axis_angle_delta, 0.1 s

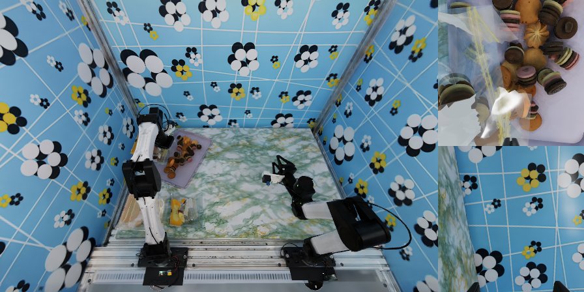R 368 -206 177, 95 32 3, 1 -13 99, 56. L 470 343 161, 23 -2 -97, -31 -95 -5, 2. Camera -117 67 886, 63 0 -77, 0 -100 -1

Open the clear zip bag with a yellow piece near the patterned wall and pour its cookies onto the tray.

right position: 0.0 0.1 0.2; rotation: -0.18 -0.93 0.33 0.5; gripper: 5.6
left position: 2.7 0.5 -0.9; rotation: 0.85 -0.23 -0.48 12.9; gripper: 0.0
